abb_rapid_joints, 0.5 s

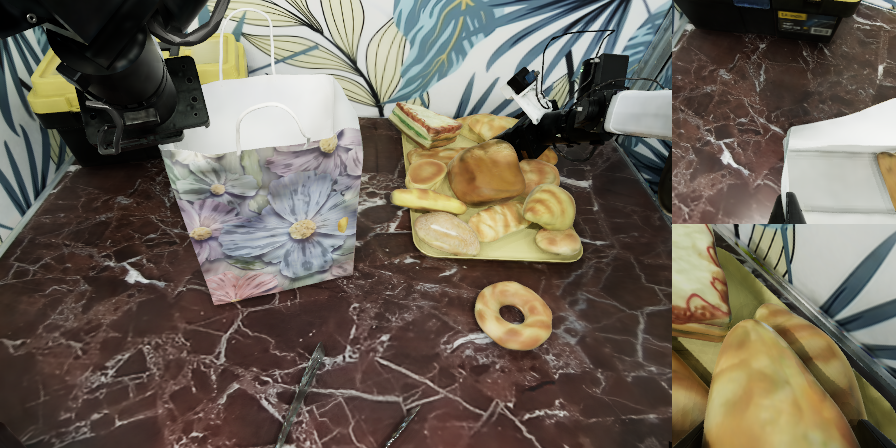R joints -9 147 118 -15 -36 -44, 641 -300 44, 64 50 -58, 70 -69 19, 79. L joints -31 82 84 -66 -29 -46, 324 208 253, 57 22 -79, 36 -93 1, 2. Camera -36 11 511, 67 2 -74, 4 -100 1
T_ROB_R: MoveAbsJ [-9.3,147.1,117.7,-15.1,-36.3,-44.4], vmax, fine, tool0;
T_ROB_R: g_MoveTo 78.6;
T_ROB_L: MoveAbsJ [-30.7,81.8,84.1,-65.9,-28.7,-46.0], vmax, fine, tool0;
T_ROB_L: g_MoveTo 2.2;

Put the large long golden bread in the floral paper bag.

T_ROB_R: MoveAbsJ [-9.3,146.9,117.1,-14.3,-36.3,-44.4], vmax, fine, tool0;
T_ROB_R: g_MoveTo 69.1;
T_ROB_L: g_MoveTo 0.0;
